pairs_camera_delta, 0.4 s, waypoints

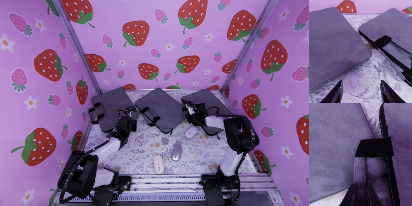R 258 100 996, -24 1 97, 92 -30 23, 20. L -163 124 891, 3 -29 96, 100 0 -3, 57. Camera 879, -1 -64 -77

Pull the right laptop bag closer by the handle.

R: position x=+18 y=+12 z=-20 rotation rx=+2.0 ry=+0.5 rz=+2.7 grip=-6 | L: position x=+53 y=-12 z=-15 rotation rx=+2.4 ry=+8.3 rz=+9.7 grip=-21
